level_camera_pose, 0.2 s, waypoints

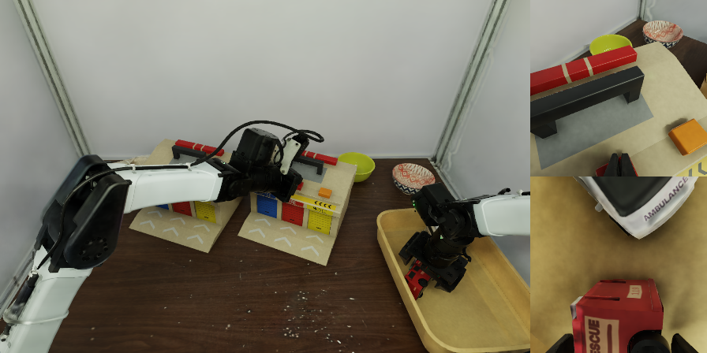R 354 640 459, 5 97 24, 69 14 -71, 68. L 79 516 631, 66 49 57, 66 0 -75, 0. Camera 669, 0 63 78, 100 0 0
R588660365505597524569514429068 L520629408566549557566500425000

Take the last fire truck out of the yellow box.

L518633407563555555566500425000
